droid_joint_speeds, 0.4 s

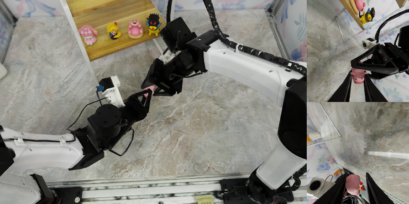R joints 33 102 78 -42 -31 55, 294 -9 121, -1 61 -79, -26 -77 -59, 41. L joints -56 89 24 53 -20 -62, 272 5 130, 79 -58 -21, -16 -53 83, 28. Camera -41 -4 701, 45 -2 -89, -5 -100 0

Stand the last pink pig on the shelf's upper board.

[-0.15, -0.15, 0.14, -0.45, -0.04, -0.23, 0.55, 0.00, -0.01, 0.00, -0.01, 0.00, 0.00, 0.73]
